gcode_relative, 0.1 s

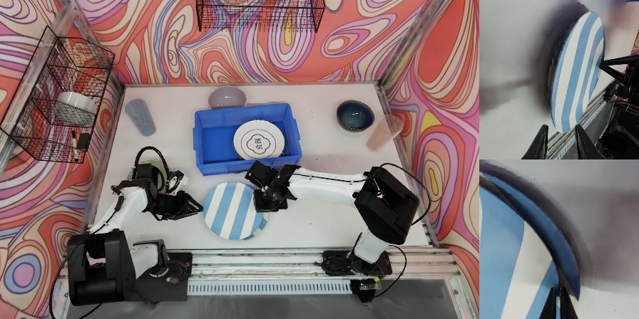R 175 -26 24, 2 19 -98, 8 -98 -18, 3. L 156 190 68, 5 -73 -68, 6 -68 73, 27. Camera -113 47 896, 48 1 -88, -1 -100 -1

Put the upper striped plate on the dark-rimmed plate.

T1 G91 G1 X-0.2 Y-0.4 Z-0.1 A0.0 B0.0 C0.0 S2.4
T2 G91 G1 X0.4 Y3.5 Z-5.4 A-2.6 B-0.3 C-0.3 S28.3
